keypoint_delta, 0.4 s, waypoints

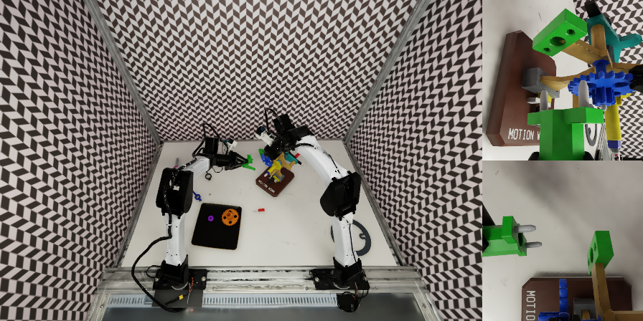R 106 692 599, -40 84 36, 67 0 74, 5. L 4 744 588, 93 33 13, 35 -90 -26, 26. Camera 881, -1 78 63, 100 2 0

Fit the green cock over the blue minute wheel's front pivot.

R500499500506500508499500499 L521523521497503488519459473
